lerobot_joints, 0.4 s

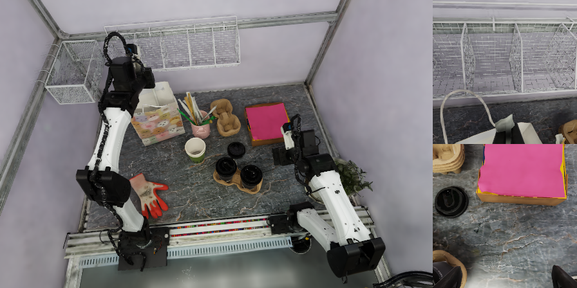R joints 6 49 47 -49 -1 -2, 246 -277 185, 61 8 -78, 13 -99 0, 82. L joints -9 102 109 -28 -1 -3, 534 222 384, 92 -14 -36, -13 -99 6, 5. Camera -145 6 979, 49 -2 -87, -9 -100 -2
{"right_j1.pos": 5.9, "right_j2.pos": 49.3, "right_j3.pos": 47.3, "right_j4.pos": -49.5, "right_j5.pos": -1.1, "right_j6.pos": -2.1, "right_grip.pos": 89, "left_j1.pos": -8.9, "left_j2.pos": 101.8, "left_j3.pos": 109.4, "left_j4.pos": -28.1, "left_j5.pos": -0.8, "left_j6.pos": -2.7, "left_grip.pos": 5}

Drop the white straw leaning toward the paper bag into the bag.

{"right_j1.pos": 5.9, "right_j2.pos": 49.3, "right_j3.pos": 47.3, "right_j4.pos": -49.5, "right_j5.pos": -1.1, "right_j6.pos": -2.1, "right_grip.pos": 89, "left_j1.pos": -8.9, "left_j2.pos": 99.7, "left_j3.pos": 109.0, "left_j4.pos": -25.5, "left_j5.pos": -0.2, "left_j6.pos": -2.7, "left_grip.pos": 3}
